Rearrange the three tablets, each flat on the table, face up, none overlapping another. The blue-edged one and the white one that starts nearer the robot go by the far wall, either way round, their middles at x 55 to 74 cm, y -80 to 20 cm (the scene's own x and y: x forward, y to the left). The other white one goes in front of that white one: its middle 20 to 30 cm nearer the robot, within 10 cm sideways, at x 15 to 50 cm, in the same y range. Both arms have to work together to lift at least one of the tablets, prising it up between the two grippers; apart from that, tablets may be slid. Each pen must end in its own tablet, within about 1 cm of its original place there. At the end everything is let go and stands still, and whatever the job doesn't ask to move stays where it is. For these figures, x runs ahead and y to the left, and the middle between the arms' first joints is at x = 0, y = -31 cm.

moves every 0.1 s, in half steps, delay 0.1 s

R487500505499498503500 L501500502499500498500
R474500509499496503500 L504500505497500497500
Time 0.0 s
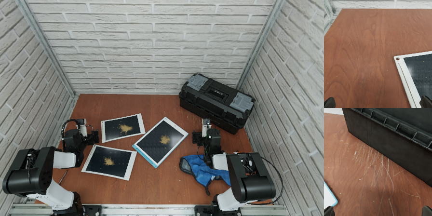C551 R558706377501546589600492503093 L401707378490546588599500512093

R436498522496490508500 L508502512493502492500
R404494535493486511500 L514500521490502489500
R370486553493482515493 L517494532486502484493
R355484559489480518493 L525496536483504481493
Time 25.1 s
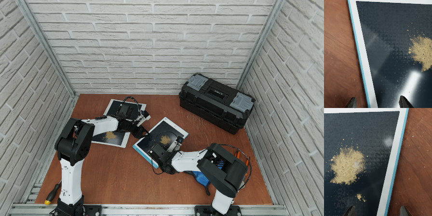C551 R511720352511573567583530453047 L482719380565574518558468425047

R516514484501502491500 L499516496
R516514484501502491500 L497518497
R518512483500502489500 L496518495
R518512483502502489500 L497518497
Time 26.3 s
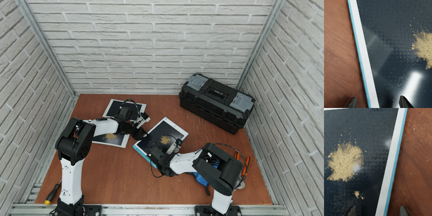C551 R511723351513571569583531453047 L482721379566573518557468424047

R515506488495500493500 L497504499
R512504492496500495500 L497506499
R510504492 L497504499
R506504494 L497504499
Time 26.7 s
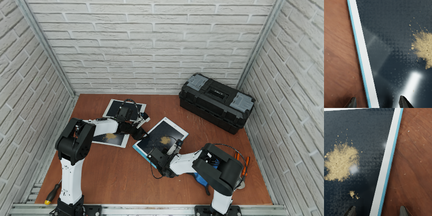C551 R512723351515571569583529453047 L482721379566573518557468424047

R502504495 L497504499
R499504498 L497504499
R499504498 L497504499
R497502499 L497504499
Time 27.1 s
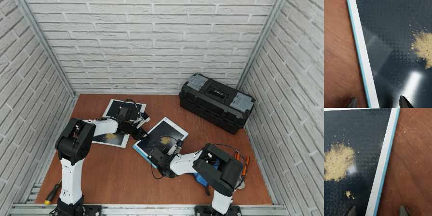C551 R513723350515571569584528453047 L482721379566573518556468424047

R497502497 L497504499
R497504497 L497504499
R497502499 L499504498
L497504499
R497502499 L497504499
R497502497 L497504499
R497502499 L499504498
L499504498
L497504499
L499504498
R494502500 L501504496
R488502502 L500504494
R479502507 L504504486
R468502511 L505504477
R457500517 L507502470
R450500520 L505502466
R441494525506500513500 L516502454492502501500
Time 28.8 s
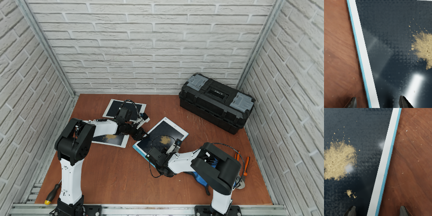C551 R511724351518572567585523452047 L482722379567571521556470423047

R437488526509498520500 L524502441487506498500
R434480529513498525500 L533500429480512496500
R429474533516498528500 L539500423477516495500
R433474532517498526500 L535500429477514495500
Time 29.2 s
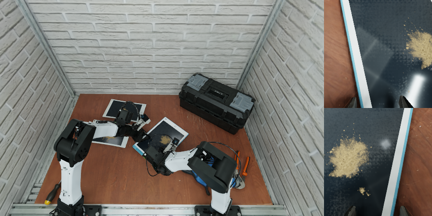C551 R508723352515573567584526452047 L484722377567571521555471422047

R439474532517500524500 L530500434477512495500
R437460532517496524500 L525492432479508495500
R437448532517490526500 L521482431481506494500
R431436534519480525500 L512478426481496494500
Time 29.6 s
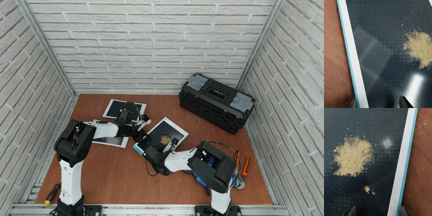C551 R507723352514573567584527453047 L484722376567571522556470423047

R427424534520470527500 L505470424483488493500
R422424538522456528500 L498470422486476490500
R421422547527448529500 L497468429490466489500
R417422554531444529500 L500466439494462487500
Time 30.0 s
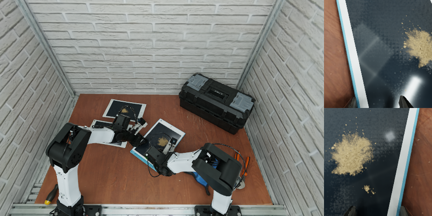C551 R505723349502577563591525467047 L478721369563572529567468433047

R415420559533444529500 L504464450497462486500
R414420557533452529500 L512462460499468485500
R415420555533458529500 L518462466499476485500
R422420550531468529500 L526462476499486485500
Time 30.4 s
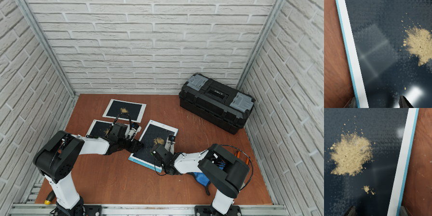C551 R503723350488578562596525487047 L473722364554574541581469450047

R427422546529478530500 L529462481501496485500
R445432542528486526500 L522466490502500487500
R461442539525492523500 L511470494502502489500
R485458535523496517500 L491478505502498493500
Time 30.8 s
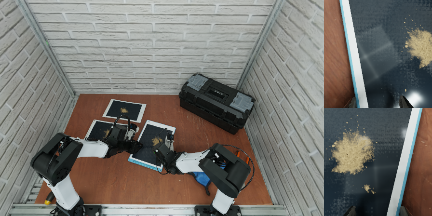C551 R503723351484577561597525493047 L472722364552574544583469455047

R507474532518500509500 L471484514501494497500
R512462528515502506500 L467466516502494499500
R519450525513504500500 L465450516503492501500
R514418521512502498500 L477416508503498503500
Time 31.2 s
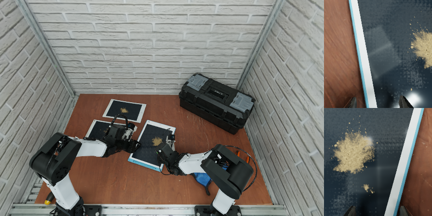C551 R505723350481577561596527495047 L468722365550575544585467458047

R503386520515500499500 L493384505507506502500
R482392508518484498492 L508380493516526499492
R468410499520468495492 L516396478525544498492
R454444471521444488484 L516434442527570499485
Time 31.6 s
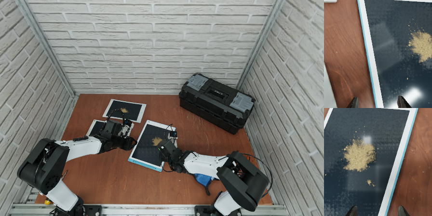C551 R506713349480577561597526500042 L465713363549577542584470455041

R442464448522426484488 L519456415530592500489
R431472435526410484482 L521464395535610496482
R428472432529404486488 L525462390539620491488
R423474436535402490485 L529468388541624484485
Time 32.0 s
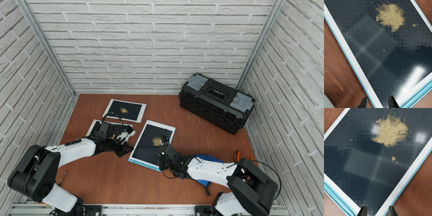C551 R500713335464579549590516541017 L465712348561576522556477420017

R417478438539402495491 L528476386541624479491
R423490450539416501493 L524492398536610475492
R429498465536428507500 L520510411529594475500
R444504490532452512495 L513520438522566478496
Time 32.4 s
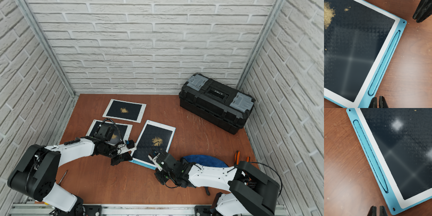C551 R494718322450580534563507577002 L465715332570571495506487401000

R453510506526470514500 L510520463518544479500
R459498516525484517500 L508506487516524480500
R460486525524492519500 L509498501515514482500
R462478526522496520500 L510488509513508483500
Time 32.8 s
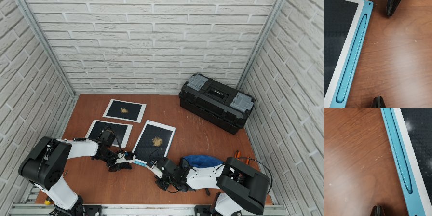C551 R493725319446579529553504585000 L464722326570570486490489401000

R471482525519500517500 L513486512511506483500
R477486521517500513500 L512486511509506484500
R481490519516502509500 L511484509507504485500
R485494518513502508500 L509488507507504489500
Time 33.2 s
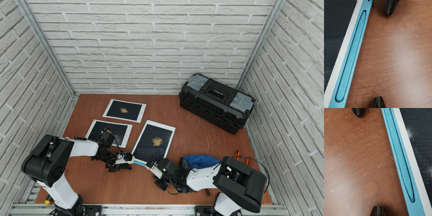C551 R492725319442575531552504586000 L464724327572568486488492401000

R487498517513502506500 L506490506507504491500
R491502516512502504500 L505494507507502491500
R494504515511502500500 L502498506506502494500
R498506511508502499500 L502500506507502495500
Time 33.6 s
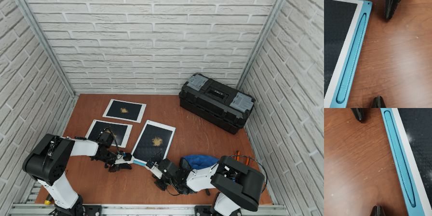C551 R491725320440573532551504586000 L464723327574565486488492401000

R500508511508502497500 L500502506506502498500
R501508510508502497500 L500502506506502500500
R501508510508502497500 L499502504507502502500
R501508510507502495500 L499502504507502502500
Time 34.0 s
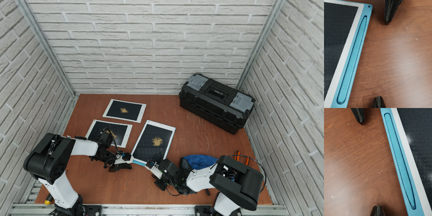C551 R491725320439572533551504586000 L464723327576564486487493401000

R501508510507502495500 L499502504505502502500
R501508510505502496500 L499502504506502504500
R501508510505504496500 L499502504506502504500
R501508510505504496500 L498502505506500504500
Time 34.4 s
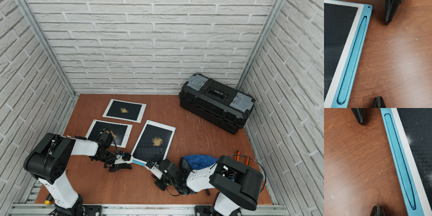C551 R490725320439572533551504586000 L464723327576563486487493401000

R501508510505504496500 L498502505506500504500
R501502510505504496500 L499498504506500504500
R503498509505504496500 L499496504506500504500
R505498515505502496500 L501496510506502504500
R508498518505502496500 L505494515506502504500
R520498540505504496500 L518494534506502504500
R529498558505504496500 L528494552506502504500
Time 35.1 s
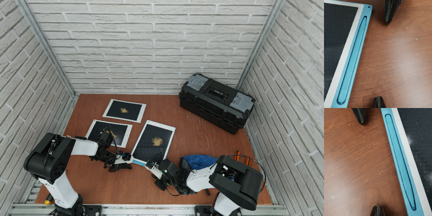C551 R490725320438572532550504586000 L464723327576563485487493401000

R536496581505506496500 L536492572508502504500
R536496591506504494500 L538492578508500504500
R531496595509500495500 L535492581506500504500
R528494598509498495500 L533492582
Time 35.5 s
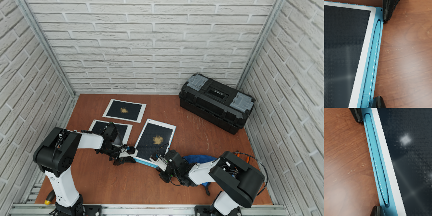C551 R497725332439572532553506585000 L469723338576564485486494401000

R528494600509498495500 L533492582
R528494600509498495500 L532492580
R529494602511498494500 L534492579
R531494601511496496500 L534492579
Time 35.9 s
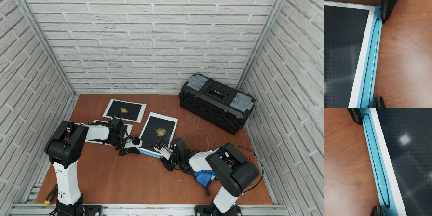C551 R500725343439572532552507585000 L473723350575564486486495401000

R532494603511498496500 L535492577
R532494605511498496500 L534492575
R530494604511498494500 L534492575
R532494605511498494500 L534492573
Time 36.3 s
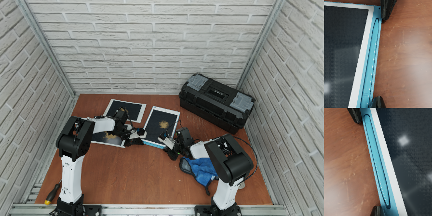C551 R506725359438572531552507585000 L478724365575565487486496401000

R533494607511498494500 L535492570
R535492606509498495500 L534492569
R533492601509498495500 L535492564
R543492616516504492500 L538492574
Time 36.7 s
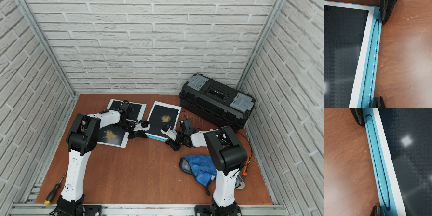C551 R507725367435572525548512587000 L481723374574565484486491401000

R549492623521510488500 L536492572510502499500
R553492621525512487500 L532492563512502498500
R553492611528514484500 L528492550515502499500
R554494602529516481500 L525492540516500499500
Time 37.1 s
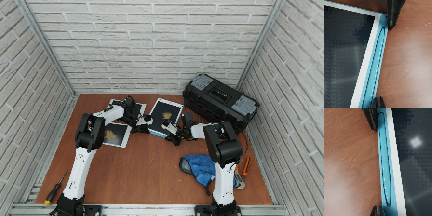C551 R508724373431570518543519588000 L484723382574564481486487402000

R549494587531518481500 L520492527516500499500
R543494576531518481500 L515492520515502499500
R539478563531518481500 L512472511515502499500
R533464548531518481500 L510452503515502499500
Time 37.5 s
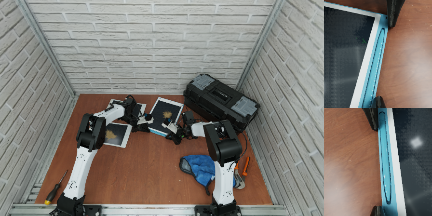C551 R508724374431570518542519589000 L484723383574565482486488402000

R531438546529520481514 L507418502515500499514
R521412550529518486505 L503386501513498500505
R492408556525524491505 L477378508511486500505
R470414559523530494500 L454376514510474499500
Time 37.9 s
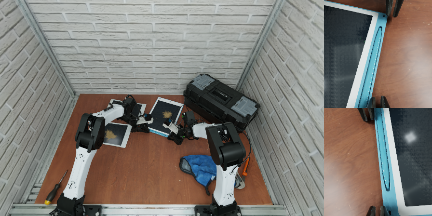C551 R512720374438575525549512586002 L483720382572567483488489401002

R432430555515540499513 L411394518504456499513
R404440552510548503511 L373418529500440500511
R388438560510560509517 L349434540498430501517
R383438570510568511511 L344438544498426501511
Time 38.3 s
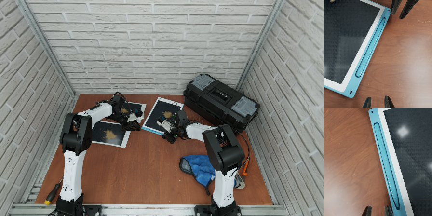C551 R501718373445578529560513579017 L468714382572570495510483402018

R384446574509574514517 L349434546500426500516
R385456572507576514511 L353430545502426499511
R388460567508578516517 L350432544501426497517
R389458564508578518511 L347434542499426498511
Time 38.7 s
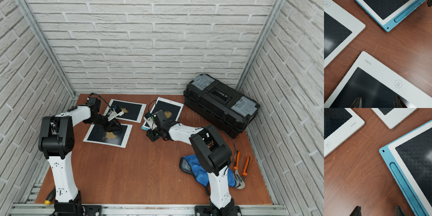C551 R481716376453578541578516560038 L441713386566573516548476415039

R389462560507578519517 L343440542499426496517
R390468555507578519511 L342444538498426494511
R401480551507574519515 L353456534500430494514
R411490543507570519509 L365466532500436494509
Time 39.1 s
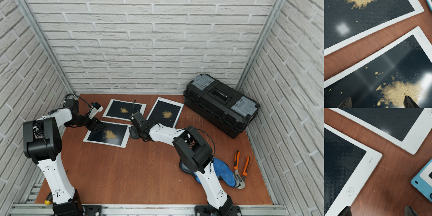C551 R458715380464577553593522531061 L411713391554576537579469447061

R440500536507558514508 L402480530504450494508
R460504531510548511500 L431496526507464495500
R482500527511536509500 L465508521509480497500
R490492527515526507500 L484516516508490499500
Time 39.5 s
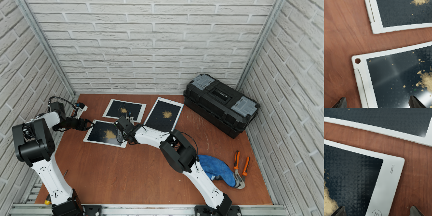C551 R450720381473578556596524512068 L397715392546576546588467466069

R490484527516518509500 L498508513510496499500
R488478525518514509500 L496496514513498500500
R484482522518510509500 L497486516513498500500
R484486520518508509500 L496488514513498500500
